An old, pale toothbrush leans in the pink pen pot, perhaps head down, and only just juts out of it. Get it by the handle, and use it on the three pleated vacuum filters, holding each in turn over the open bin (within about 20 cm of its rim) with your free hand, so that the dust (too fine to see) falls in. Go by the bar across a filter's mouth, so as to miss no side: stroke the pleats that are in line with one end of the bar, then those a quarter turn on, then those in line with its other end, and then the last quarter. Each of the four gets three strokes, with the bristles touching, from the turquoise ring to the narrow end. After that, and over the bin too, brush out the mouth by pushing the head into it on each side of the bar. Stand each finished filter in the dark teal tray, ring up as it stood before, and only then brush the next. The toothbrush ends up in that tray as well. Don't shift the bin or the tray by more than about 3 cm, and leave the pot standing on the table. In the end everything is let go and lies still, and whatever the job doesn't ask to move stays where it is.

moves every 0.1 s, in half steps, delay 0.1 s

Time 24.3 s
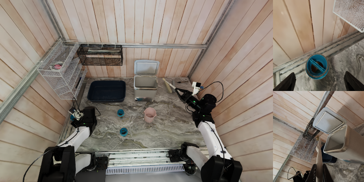C552 R567638365437500578538587532009 L398689335416539539542500591084

L466532527510498497500
L469534517507504498500
L471540511501504498500
L483534499
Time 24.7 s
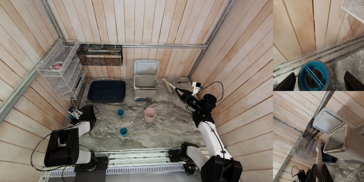C552 R567638365437500578538587532009 L392695339414538534536497593084

L496520495497502498500
L502510491
L503510490
L503510490
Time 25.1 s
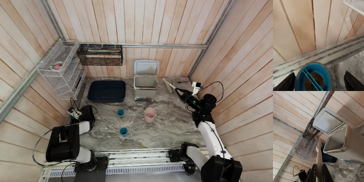C552 R567638365437500578538587532009 L390697340414538534536498593084

L503510490
L503510490
L503510490
L503510490
L502508491
L502506494
L500504497
hold
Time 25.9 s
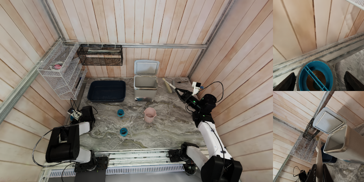C552 R567638365437500578538587532009 L391698339415539534537499593084

hold
hold
L498500499500498500460
L498500499500498500460
L498500499500498500460
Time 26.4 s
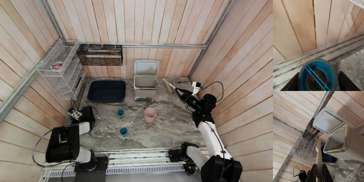C552 R567638365437500578538587532009 L391698339415539534537499593061

L498500499500498500460
L500500500500500500460
L500500500499500502460
L500458507506500502490
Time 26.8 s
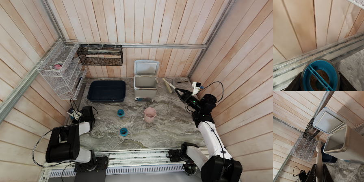C552 R567638365437500578538587532009 L391698339415539534537498593057

L497418513513500503490
R490496490511500489492 L529402512512504491490
R481492478521500479492 L561408509509510479490
R481486475552506442492 L601416527523520467490
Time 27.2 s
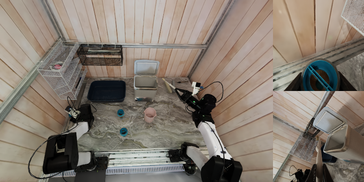C552 R566638365437499577539586532009 L391689339415538536536494593057

R492484481579514410492 L623424544539528459490
R495484486592522397492 L631422555545530454490
R495486491593528395492 L632412564549530452490
R490480493591530398492 L636410572546532450490
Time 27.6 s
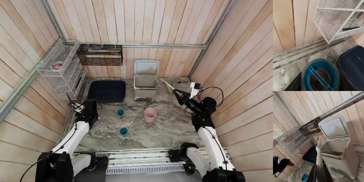C552 R561632359436493577566546559009 L411672347430542557546466582057

R491474495591532404492 L640416574541534446490
R492474501588532409492 L645416574537536442490
R491478505587534410492 L650416574532538439490
R486486515585534412492 L659410579534540436490
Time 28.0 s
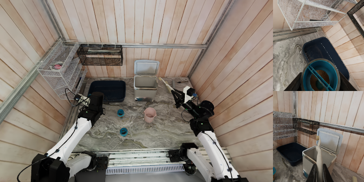C552 R556627355439486578579484559009 L432657357453543577546438563057

R482492524584534413492 L663404580537542432490
R481492525586536415492 L668408581537544432490
R478486526587536416492 L672406582538546431490
R478486526589538417492 L676410582539546429490
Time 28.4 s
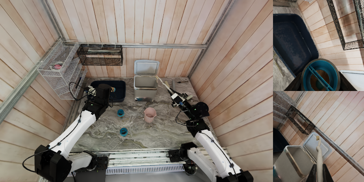C552 R550625356439479576565432534009 L454645368482540590534417544057

R478482526592538419492 L680410580539548429490
R478484529592544422492 L683420577536550430490
R478482529593546425492 L684424573534552430490
R478480529592550427492 L683434567527554432490
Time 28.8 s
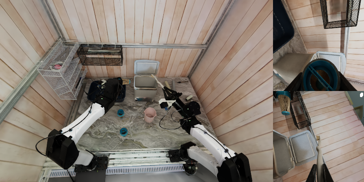C552 R542628359439474574533406494009 L478639380513531594513405529057

R478474529592552429492 L682442562523556434490
R475476536583548438492 L676446560518556441490
R470480545575544449492 L670450555514554445490
R480494563544526473492 L639456546513544457490
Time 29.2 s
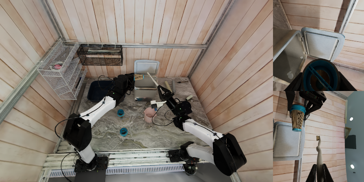C552 R536630363440467573499409459009 L498640390537522590495404526057

R490502573518510493492 L610460534513534467490
R499496550505504504492 L558464519512518481490
R503496525499502504492 L520462513515506491490
R502488507 L506460505514502495490
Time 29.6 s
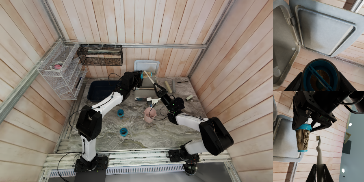C552 R531636373441468574483415450009 L513641398553517583484406529057

R504486505 L508460503514504495490
R504486505 L513460500514504495490
R504486505 L513460500514504495490
R504486505 L513460500514504495490
R504486505 L513460500514504495490
R504486505 L512464501514504495490
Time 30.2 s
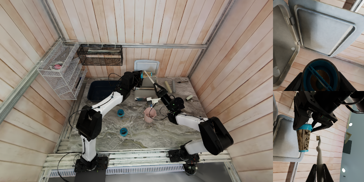C552 R531636374441468574483415450009 L513640398553516583484406529057

R504488505 L509472502512504497490
R502494504 L507486500508502499490
L504498501
L502504501
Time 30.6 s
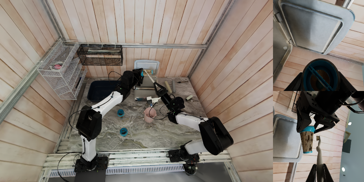C552 R531635374442467574485415450009 L514635398554510584482404523057

L502508501
L502510501
L502510501
L502510501
L502508501
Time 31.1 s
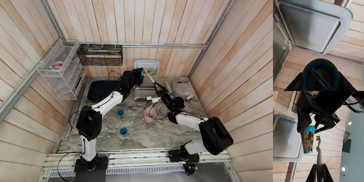C552 R531635374442466574485415450009 L514635398554509584482404522057

L502506501
L501504498
hold
hold
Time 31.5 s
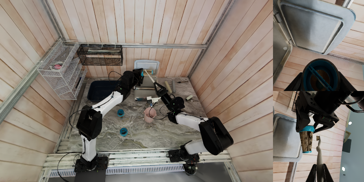C552 R531635374442466574485415450009 L514636399554510584482404522057

hold
R506524512497508485492 L513504490490508490490
R512546524494516472492 L525506481480516480490
R514530521497514480492 L507500490488514483490
R517506513500510493492 L490494503496508492490
R523500513501510498492 L473488512504506498490
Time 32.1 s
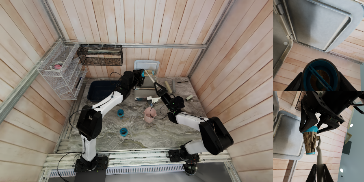C552 R532636376443469576478417449009 L516636397558510581479406527057

R527498514502512501492 L461486518506506499490
R525498509502510501492 L455486523507502500490
R518498506502506501492 L459486521507498500490
R500490493505498504492 L475488513509494505490
